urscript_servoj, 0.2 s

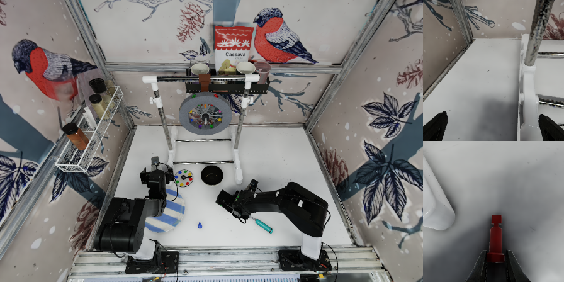R joints 58 113 58 -35 49 90, 275 -108 14, 63 -40 -67, -54 -84 -1, 18. L joints -4 88 20 46 -19 -1, 379 337 98, 89 28 -36, 25 -96 -12, 99. Camera -93 87 894, 63 -2 -77, -1 -100 1
servoj([1.0101, 1.9690, 1.0040, -0.6088, 0.8519, 1.5710]) # right
rq_move(208) # right
servoj([-0.0701, 1.5419, 0.3568, 0.7998, -0.3367, -0.0109]) # left
rq_move(1) # left

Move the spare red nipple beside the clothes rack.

servoj([1.0112, 1.9694, 1.0140, -0.6102, 0.8385, 1.5732]) # right
rq_move(255) # right
